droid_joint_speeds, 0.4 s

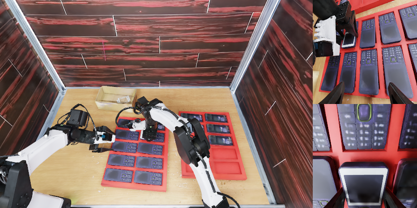R joints 35 129 107 -65 -5 -49, 359 -36 48, 0 10 -99, 99 -10 -1, 53. L joints -9 83 53 -36 44 84, 282 136 125, 15 -74 -66, -95 9 -31, 65. Camera -109 -79 879, 63 1 -77, 0 -100 -1

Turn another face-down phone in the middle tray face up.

[0.00, 0.01, 0.00, 0.01, 0.00, 0.00, 0.85, 0.00, 0.00, 0.00, 0.00, 0.00, 0.00, 0.29]
